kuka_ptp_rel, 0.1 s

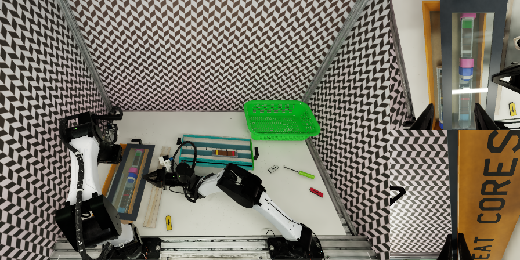R joints 59 147 87 59 -25 89, 259 286 85, 9 100 -2, 0 -2 -100, 5. L joints 21 81 81 -75 7 24, 274 391 215, 26 -1 -96, -7 -100 0, 44. Camera -129 80 883, 63 -1 -77, -1 -100 1

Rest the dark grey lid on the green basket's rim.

R: PTP_REL {A1 -0.43, A2 -1.46, A3 -1.26, A4 -0.23, A5 -0.43, A6 0.02}
R: GRIP(0.0)
L: GRIP(44.6)
